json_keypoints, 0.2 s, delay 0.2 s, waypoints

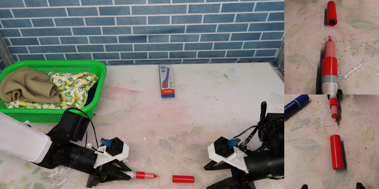R 198 -188 41, 10 83 -55, 99 -15 -4, 51. L 237 21 17, -12 -86 -50, -99 14 1, 16. Camera -65 -24 571, 74 -2 -67, -6 -100 -4
{"right": {"points": [185.6, -286.9, 107.8, 162.8, -182.5, 42.6, 232.9, -192.9, 40.0]}, "left": {"points": [251.9, 124.2, 76.9, 219.3, 23.9, 16.9, 255.3, 18.9, 16.6]}}

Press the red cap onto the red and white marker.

{"right": {"points": [191.2, -288.1, 113.4, 170.7, -180.5, 53.0, 240.6, -190.2, 53.2]}, "left": {"points": [251.5, 124.6, 75.9, 227.7, 23.2, 15.7, 247.5, 20.5, 15.6]}}
